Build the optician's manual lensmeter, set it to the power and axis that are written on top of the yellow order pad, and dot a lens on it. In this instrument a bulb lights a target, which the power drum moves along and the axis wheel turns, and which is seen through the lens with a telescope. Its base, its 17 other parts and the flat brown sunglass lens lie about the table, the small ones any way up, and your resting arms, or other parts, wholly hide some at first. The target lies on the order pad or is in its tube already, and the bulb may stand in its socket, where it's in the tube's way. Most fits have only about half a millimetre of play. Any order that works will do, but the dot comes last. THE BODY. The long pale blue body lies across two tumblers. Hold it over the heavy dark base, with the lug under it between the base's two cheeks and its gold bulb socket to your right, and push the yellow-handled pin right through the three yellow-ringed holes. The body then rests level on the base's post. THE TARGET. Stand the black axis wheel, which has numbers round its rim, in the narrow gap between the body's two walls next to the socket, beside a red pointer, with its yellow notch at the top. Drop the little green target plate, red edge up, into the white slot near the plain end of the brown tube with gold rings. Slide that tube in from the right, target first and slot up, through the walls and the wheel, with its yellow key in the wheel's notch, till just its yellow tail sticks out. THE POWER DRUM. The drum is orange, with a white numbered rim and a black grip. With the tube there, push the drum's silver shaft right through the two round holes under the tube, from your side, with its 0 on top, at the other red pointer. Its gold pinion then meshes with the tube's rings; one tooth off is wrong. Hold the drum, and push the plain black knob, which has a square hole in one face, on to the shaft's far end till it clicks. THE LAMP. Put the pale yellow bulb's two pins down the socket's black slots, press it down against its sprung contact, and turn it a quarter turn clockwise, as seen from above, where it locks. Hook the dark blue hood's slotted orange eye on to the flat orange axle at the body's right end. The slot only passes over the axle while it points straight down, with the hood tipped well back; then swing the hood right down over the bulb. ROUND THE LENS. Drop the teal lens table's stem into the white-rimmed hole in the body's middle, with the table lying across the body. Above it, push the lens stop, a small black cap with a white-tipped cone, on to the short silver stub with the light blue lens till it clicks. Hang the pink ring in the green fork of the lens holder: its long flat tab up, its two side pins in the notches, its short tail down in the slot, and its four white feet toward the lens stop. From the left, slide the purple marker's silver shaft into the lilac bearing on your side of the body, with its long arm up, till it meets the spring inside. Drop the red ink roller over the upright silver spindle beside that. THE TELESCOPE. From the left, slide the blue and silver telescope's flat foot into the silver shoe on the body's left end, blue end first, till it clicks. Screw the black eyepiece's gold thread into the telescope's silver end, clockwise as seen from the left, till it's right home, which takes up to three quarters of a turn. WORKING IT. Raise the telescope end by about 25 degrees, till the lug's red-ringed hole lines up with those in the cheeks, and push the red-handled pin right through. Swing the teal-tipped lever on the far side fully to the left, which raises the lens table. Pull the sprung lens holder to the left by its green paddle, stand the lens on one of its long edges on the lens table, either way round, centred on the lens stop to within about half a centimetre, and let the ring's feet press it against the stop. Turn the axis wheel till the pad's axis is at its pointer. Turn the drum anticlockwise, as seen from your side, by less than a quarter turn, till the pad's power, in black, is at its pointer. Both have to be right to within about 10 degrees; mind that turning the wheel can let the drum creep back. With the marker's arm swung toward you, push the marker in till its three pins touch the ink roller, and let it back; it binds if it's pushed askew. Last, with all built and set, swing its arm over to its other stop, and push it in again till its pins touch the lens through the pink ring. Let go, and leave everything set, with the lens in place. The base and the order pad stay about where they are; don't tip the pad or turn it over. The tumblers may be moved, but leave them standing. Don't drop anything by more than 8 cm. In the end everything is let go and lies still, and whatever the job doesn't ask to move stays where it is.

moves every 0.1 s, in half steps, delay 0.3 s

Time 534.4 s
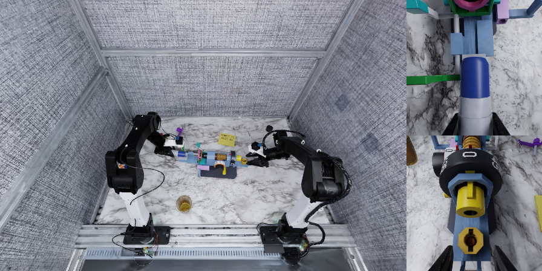C550 R558689366418556508508497600042 L464683372547588498489503401033

R482518495
R483518493
R487512495
R493510496
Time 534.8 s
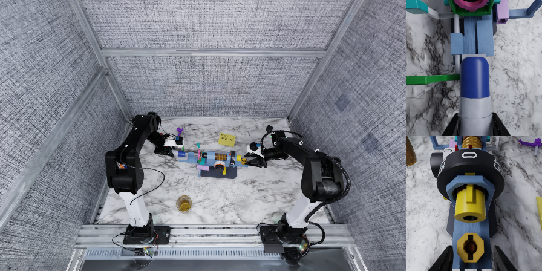C550 R556690366418556508508498600042 L464683372547588498489503401033

R496508495
R497508494
R497508494
R497506494
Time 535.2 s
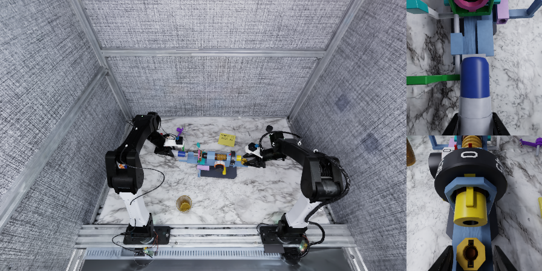C550 R555691366417556508508498600042 L464683372547588498489503401033

R497504496
hold
hold
hold
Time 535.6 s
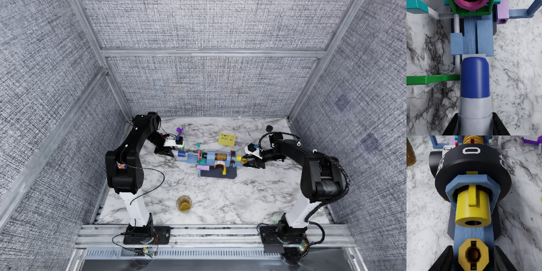C550 R554692365417556507508499600042 L464683372547588498489503401033

hold
hold
R502498501501500498472
R502498501501500498472
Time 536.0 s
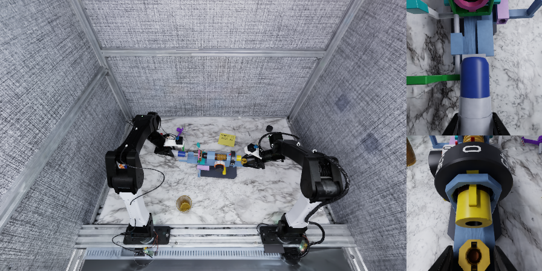C550 R554692365417556507508499600042 L464683372547588498489503401033

R502500501499500497485
R502500501499500497487
R502500501499500497487
R500500500499500497487
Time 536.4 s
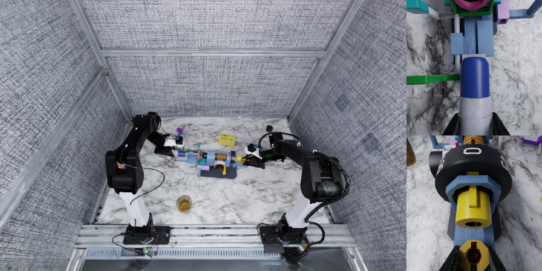C550 R554692365417556508508499600028 L464683372548588498489503401033

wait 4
L504498500
R499500502 L508498497
R496500503 L512496495501500498490
R496500503 L516496495
R495500502 L519496494502500496490
R493500501 L523496491
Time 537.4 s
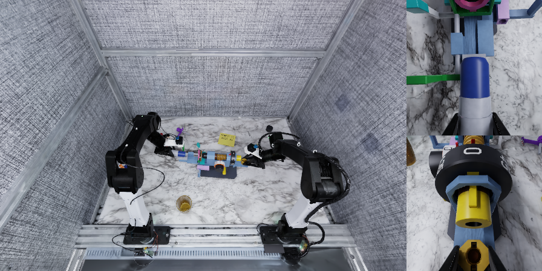C550 R554692365418556508508499600028 L464684372548588498490503401033

R493502501 L527494492504502493490
R490502502 L530492491504502493490
R490502502 L534492491503502490490
R488502501 L538492493503502490490
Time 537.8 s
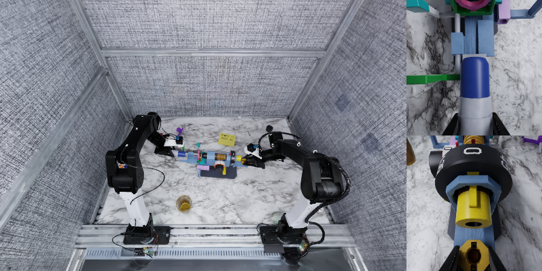C550 R554692365418557508509499600028 L464684373547588498491502400033

R487502502 L538492493503504490490
R487502502 L536492492503504490490
R489502503 L537490490503506490490
R489502503 L537490490503506490490
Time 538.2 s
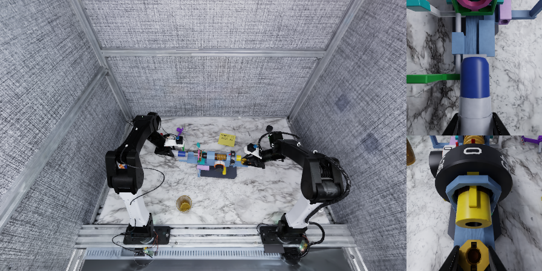C550 R554691365418557508509499600028 L464684373547588498492502400033

R489502503 L537490490503506490490
R487502502 L537490490503506490490
R487502502 L537490490503506490490
R489502503 L537490490503506490490
R489504503 L537490490503506490490
R487502502 L537490490503506490490
R489502503 L537490490503506490490
R489504503 L537490490503506490490
R489504503 L537490490503506490490
R487502502 L536490492503506490490
R487502502 L534492495503506490490
R487502502 L534492495501506489490
R489502503 L534492495499506488490
R489502503 L535492493499506488490
R489504503 L534492491498506487490
R487502502 L535492493499506488490
R489502503 L534492495499506488490
R489502503 L534492495499506488490
R487502502 L534492495499506488490
R487502502 L534492495499506488490
R489502503 L534492495499506488490
R489502503 L534492495501506489490
R487502502 L534492495499506488490
R489502503 L534492495499506488490
R489504503 L533492497501506489490
R489502503 L534492495501506489490
R489502503 L534492495499506488490
R489502503 L534492495499506488490
R489502503 L534492495499506488490
R489502503 L534492495499506488490
R492502503 L527494496500506491490
R495502504 L522494498500506491490
R498502504 L516496499501506494490
R498502504 L512498499501506494490
R500502504 L506498501500506496490
R501502503 L501500503501506498490
R503502504 L499500502502506496490
R501502503 L498500504502506496490
R501502503 L498500504
R501502503 L497498505
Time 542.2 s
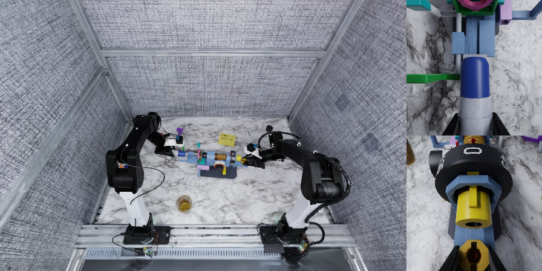C550 R554691365419558508509499600028 L464684373548588498492502400033

R501502503 L498498504
R501502503 L496498503
R501502503 L496498503
R501502503 L496498503
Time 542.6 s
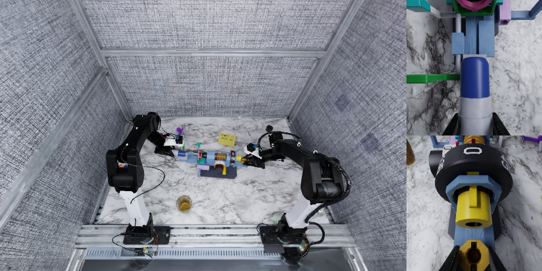C550 R554691365419558508509500600028 L464684373549587497491502400033

L496498503
hold
hold
hold
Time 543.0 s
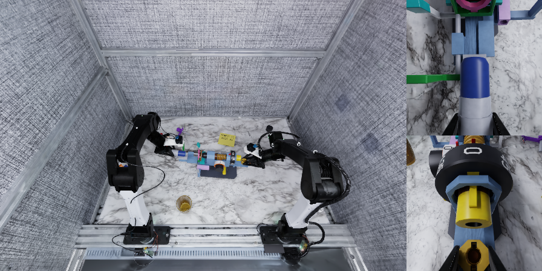C550 R554691365419558507509500600028 L464684373549587497490502401033

hold
R501502503 L501496503503500504490
L504494502502500505490
R499504502 L504492500501500507490
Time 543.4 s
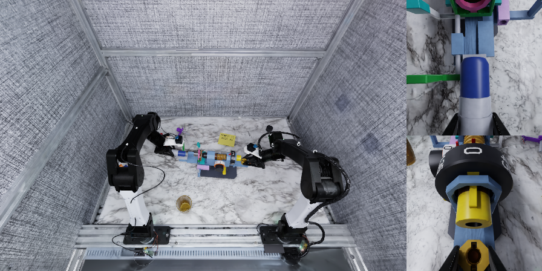C550 R554692365419558507509500600028 L464684373549587497490502401033

R499504502 L504492500500500509490
L506490501502500510490
L507488499502498510490
L507490499501498507490
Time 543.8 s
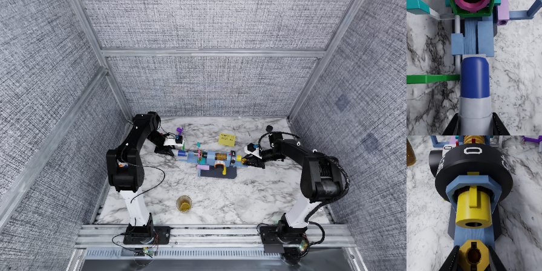C550 R554692365418557507509500600028 L464684373549587496489502401033

L506490501502498505490
L506492501
L506492501
L506492501
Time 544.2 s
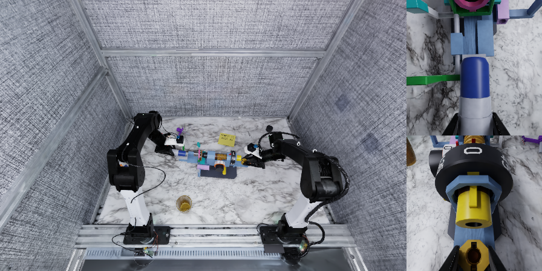C550 R554692365418557507508500600028 L464683373546589496489501401033

L506492501
L506492501
L504494500
L504494500
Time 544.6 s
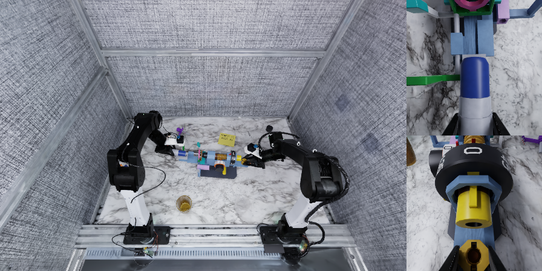C550 R554692365418557507508500600028 L464683373545589496489501401033

L504494500
L504494500
L504494500
L504494500
L504494502
L504494502
L504494502
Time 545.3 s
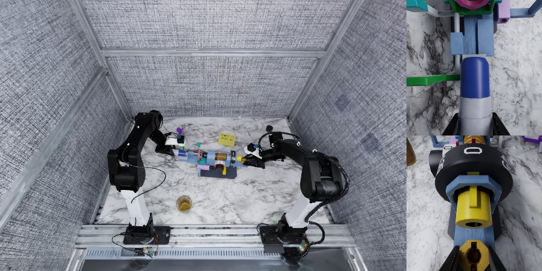C550 R554692365418557507508500600028 L464683373544590496490500401033

L504496502
L504496502
L504496502
L504496502
L504496502
L502496501
L502498501
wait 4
R496500500 L506498501
R494500499 L509498500
R493502501 L512498499500502496490
R491502500 L516498499
R491502500 L519498499498502495490
R490502502 L522498498499502493490
R488502501 L524498497497504492490
R488502501 L529498497497504492490
R488502501 L531496496498504490490
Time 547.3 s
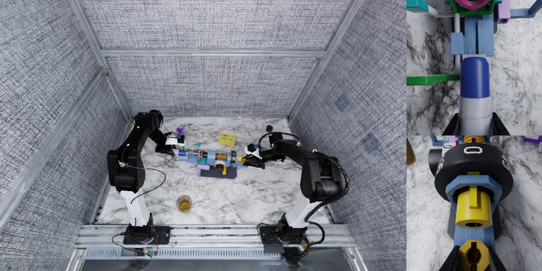C550 R555692365418556507509500600028 L465682373544590497490501401033

R488502501 L534496495497504489490
R488502501 L534496495497506489490
R488502501 L534496495497506489490
R488502501 L534496495497506489490
R488502501 L534496495497506489490
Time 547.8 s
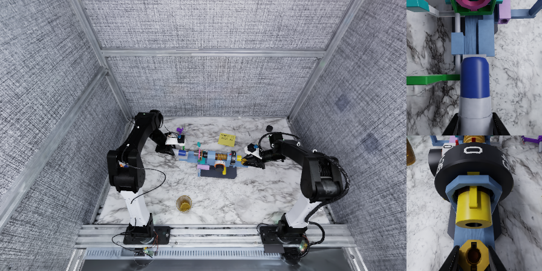C550 R555692365418556507509500600028 L465682373544590497490501400033

R488502501 L534496495497506489490
R488502501 L534496495497506489490
R488502501 L534496495497506489490
R488502501 L534496495497506489490
R488502501 L534496495497506489490
R488502501 L534496495497506489490
R488502501 L534496495497506489490
R488502501 L534496495497506489490
R488502501 L534496495497506489490
R490500502 L528498494498504490490
R495500502 L522500496497504492490
R496500503 L517500498497504494490
R496500503 L513502498498504495490
R499500502 L508502497497502496490
R501498503 L504504500
R502498501 L500504500498502499490
R504498502 L495506502
L490506502499500502490
L486508502
R504498502 L486508502
L486508502
L486508502
L486508502
L486508502
L488508501
L491508500
L490508502
L490508502
L491508500
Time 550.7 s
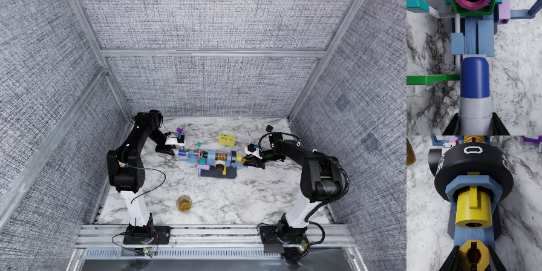C550 R555692365418556507509500600028 L465682373545589497490501401033

L493508501
L493508501497498505490
L493508501497498505490
L493508501497498505490
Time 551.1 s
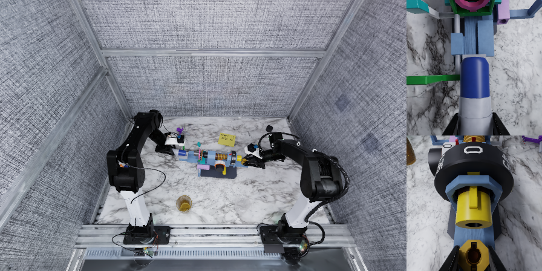C550 R555692365418557507508500600028 L465682373545589497489502401033

L493508501
L493506501
L493506501
L493506501
L493506501
L493506501
L493504501
L493504501
L495504502
L495504502
L495504502
L495504502
L495504502
L495502502
L497502501
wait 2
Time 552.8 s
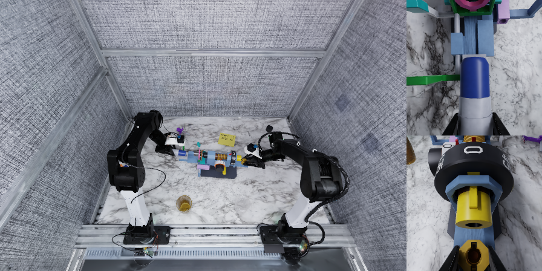C550 R555692365418557507508500600028 L465682373545589496490501401033

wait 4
L493502501
L490504502501500503490
L486506502
L483506502500500504490
L483506502
L483506502
L483506502
L483506502
L483506502
L483506502
L483506502
L483506502
L483506502
L483506502
L484506501
L483506502
L483506502
L488504501
L493504501
L497502501499500502490
L500502500
L505500498498500499490
L508500497
L508500497
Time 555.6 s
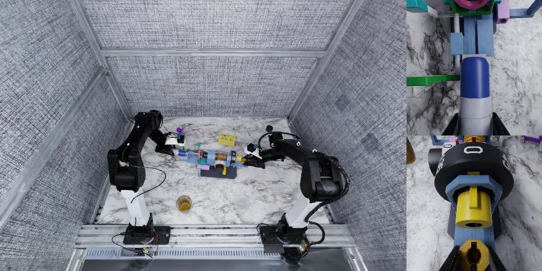C550 R555692365418557507508499600028 L464682373544589495489500401033

L508500497
L508500497
L508500497
L508500497
L507500499
L507500499
L507500499
L505502498
L505502498
L505502498
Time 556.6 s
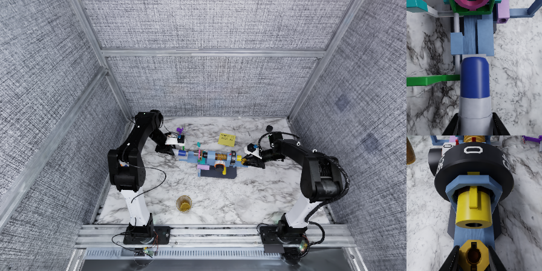C550 R555692365418557507508500600028 L465682373544590495489500401033

L505502498
L505502498
L505502498
L503502499
hold
L501502498498500499514
L503502499498500499509
L505500496497500496506
L506498488496500495500
L506498489496500495500
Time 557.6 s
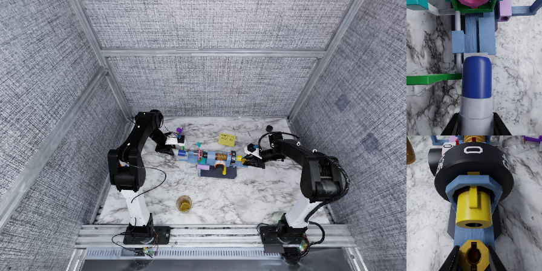C550 R555692365418557507508499600028 L464683374543590497489502401039

L506498489496500495500
L506498489496500495500
L506498489496500495500
L507498490496502495500
L506498489496500495500
L506498489496500495500
L506498489496500495500
L506496492
L504496493
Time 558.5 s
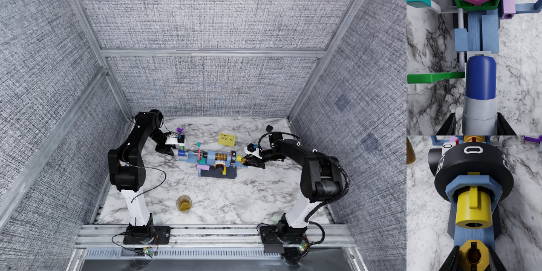C550 R555692365418557507508499600028 L464683374542591497489502401042

L504496493
L503498495
L503498495
L503498495
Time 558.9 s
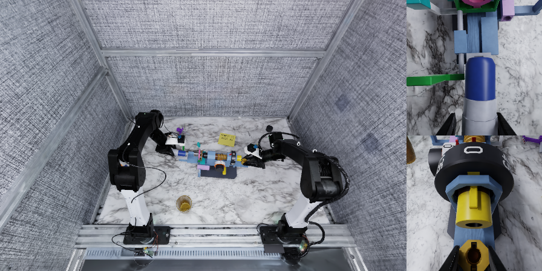C550 R555692365418557507508499600028 L464683374543590496489501401042

L500498496
L502498496
L502498496
L502498496
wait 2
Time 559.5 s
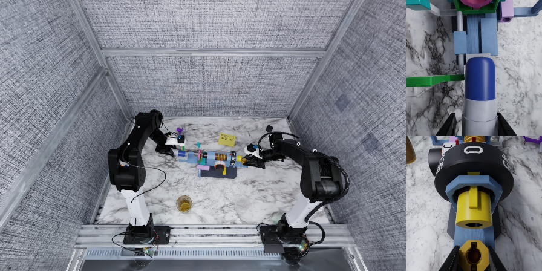C550 R555692365418557507507498600028 L465683374544590496490501401042

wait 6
L495498497499500502507
L494496495499500502507
L486496493499500502512
L478494491499500502508
L459492492
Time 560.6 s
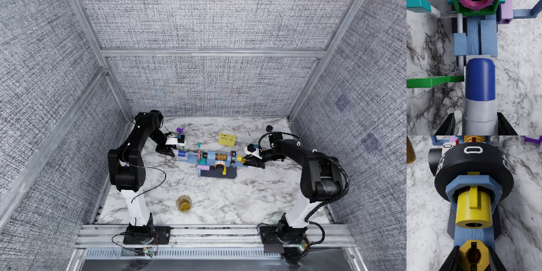C550 R555692365418557507507498600028 L465683374545589496490501401046

L444490491
L442500481502492492500
L450512474503484481500
L472530458508472463500
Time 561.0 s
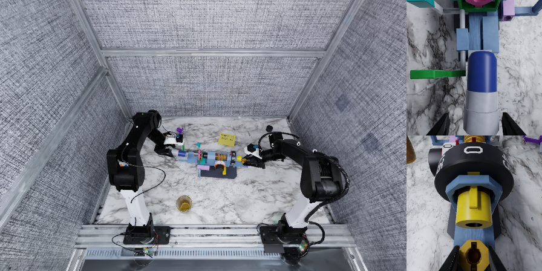C550 R555692365418557507507498600028 L462683374546589497491501400055

L494538461514462451500
L506542467522456441500
L510540480526454437500
R498500499 L510540489529454432500
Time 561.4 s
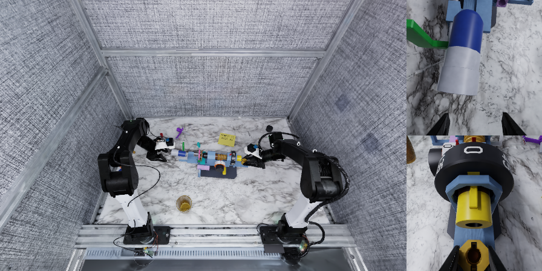C550 R555692365418557507507498600028 L454687367556583501504499400055

R496498498 L509538491533456429500
R496498498 L506516505530470450500
R498498499499500497490 L501490523528486472500
R498498499 L498470539525496491500
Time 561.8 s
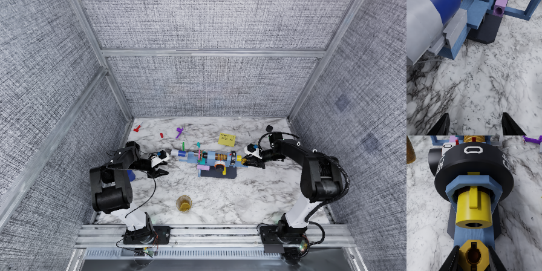C550 R555692365418557507508499600028 L456699356576561521530496405055

R498496499 L497476528518500496500
R498496499 L497484519512500499500
R498496499 L495486513509500500500
R498496499500500496490 L497490510
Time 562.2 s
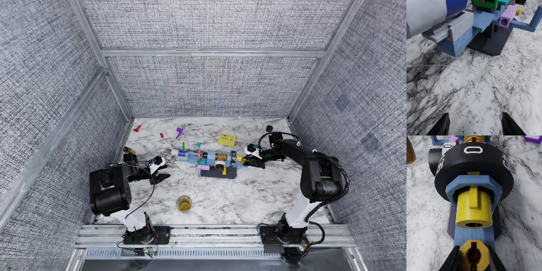C550 R555692365418557507508499600028 L457701356582546534539498408055

R497494501 L496492507
R497494501 L498496504
R497494501
R499496502
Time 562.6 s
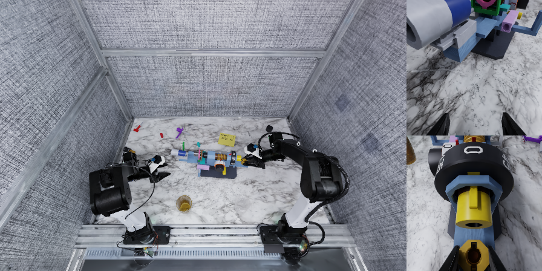C550 R554692365418557507508500600028 L456699358583544536539502408055

hold
hold
hold
hold
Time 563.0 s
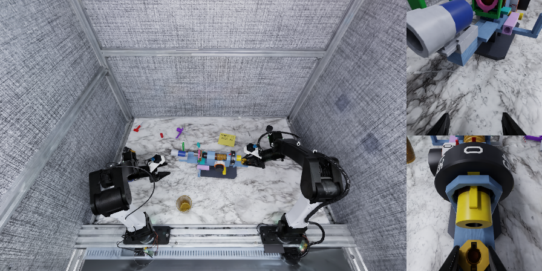C550 R554692365419559507508499600028 L456699359582543536539503408055

hold
hold
L500492513497508501488
L497482528498516504488
L493468553495526504471
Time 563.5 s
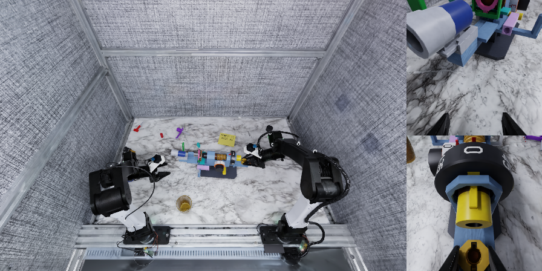C550 R554692365420559507508499600028 L456699359582544536539502408056

L495466556491536504477
L500470547487540504473
L502476530482540504485
L514494498478530504486
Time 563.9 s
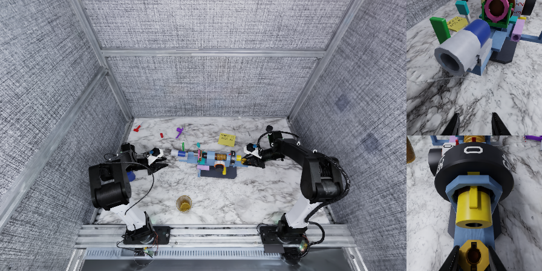C550 R554692365420559507508499600028 L454692368584544532532507406028

L521506477476522503495
L527516466478514502500
L519518476482510504500
L515522485485506503500
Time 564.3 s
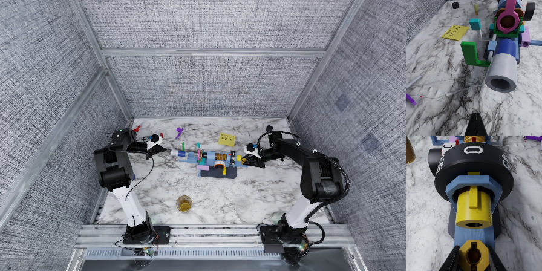C550 R554692365420559507508499600028 L453685379587545518516509402000

L515522488487504504500
L515524488487502502500
L510524489487502502500
L506524489489500503500
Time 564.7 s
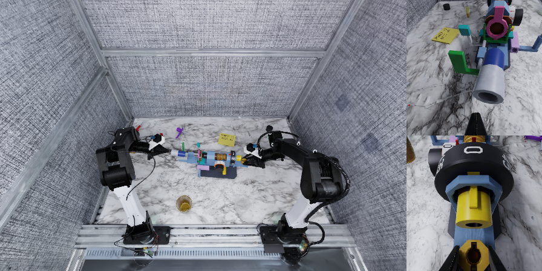C550 R554692365420559507508499600028 L457684376588546513511506401000

L501522489489500503500
L502522488489500503500
L502522488489500503500
L502522488489500503500
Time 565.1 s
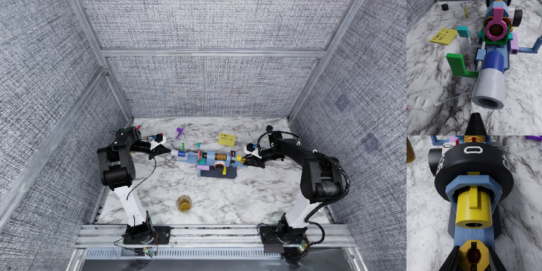C550 R554692365420559507508499600028 L458685376588546512511506401000

L501520489491502504500
L501514494494502503500
L500510496
L499508497
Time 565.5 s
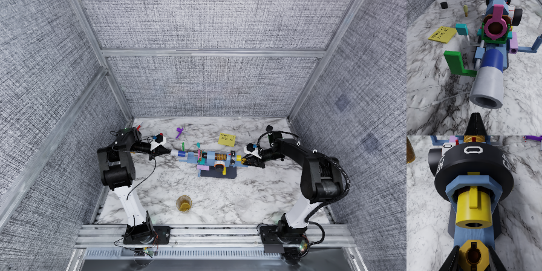C550 R554692365420559507508499600028 L458686376588546511511503401000

L501506498
L501506498
hold
hold
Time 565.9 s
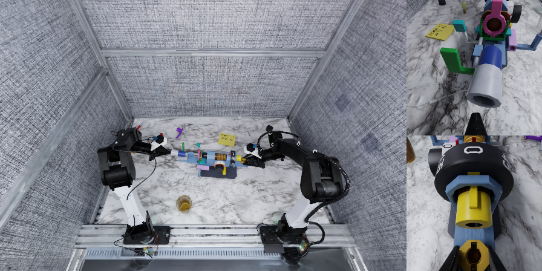C550 R554692365420559507508499600028 L458687375587548510510503401000

hold
hold
hold
L504498497
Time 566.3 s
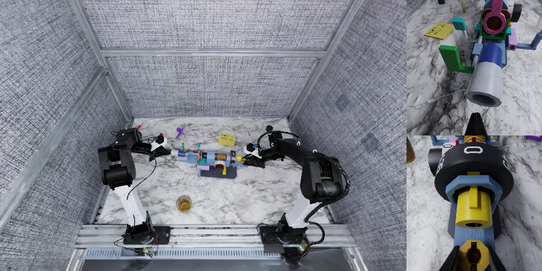C550 R554692365420559507508499600028 L458688375587548509510501401000

L508498497
L511498497
L511496497
R498498499 L509494500
R496498500 L510490503504498500500
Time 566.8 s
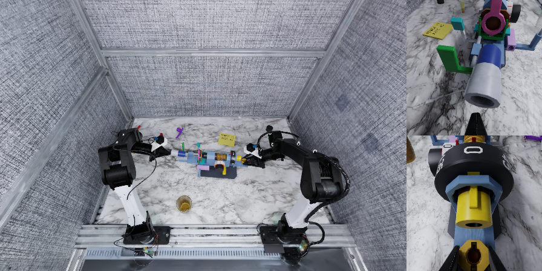C550 R554692365420559507508499600028 L459688374587548508510500400000

R496498500 L512486504507498499500
R494498499 L513484505509498500500
R493498501 L514480503509498500500
R491498500 L513476505512498499500
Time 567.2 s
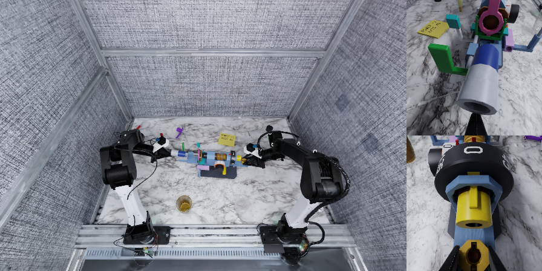C550 R554692365420559507508499600028 L460690373588548506509496401000

R488496501 L515472506513498500500
R488496501 L518472505513500500500
R487496500 L521470504513500498500
R486496502 L523468503513500498500
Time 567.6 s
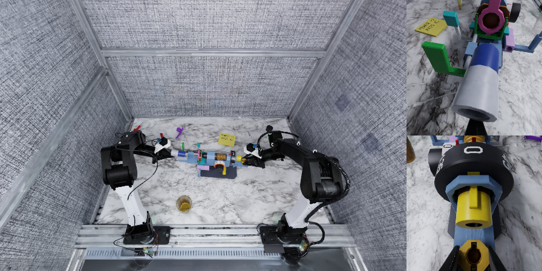C550 R554692365420559507508499600028 L462691373587548506510495401000

R486496502 L521468502513500496500
R486496502 L518464505513500496500
R486496502 L518462505513502493500
R486496502 L518462505513502493500
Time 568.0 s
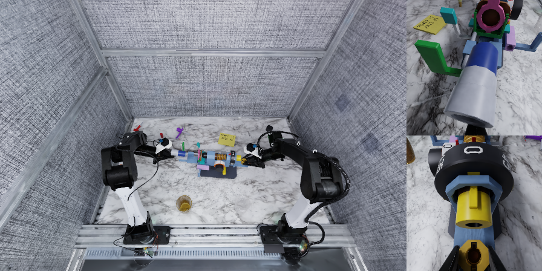C550 R554692365420559507509500600028 L463692372586550507511495401000

R486496502 L518462505513502493500
R486496502 L518462505513502493500
R486496502 L516464504513502493500
R486496502 L517466502511502492500
